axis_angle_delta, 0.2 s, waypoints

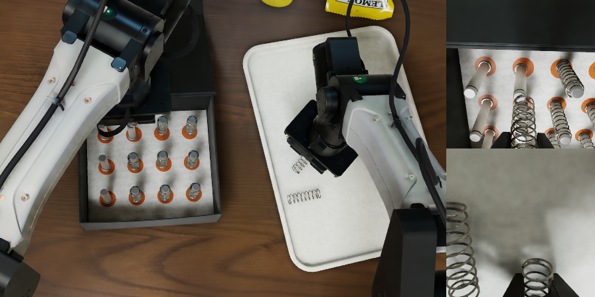R 367 -226 17, -2 0 -100, -67 -74 2, 14. L 389 45 138, 1 0 -100, 9 -100 0, 14. Camera 158 1 872, 24 -10 -96, 0 -99 11

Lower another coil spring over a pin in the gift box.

right gripper: 0.0
left position: -0.2 0.3 -0.4; rotation: -0.75 0.42 0.51 0.1; gripper: 0.0
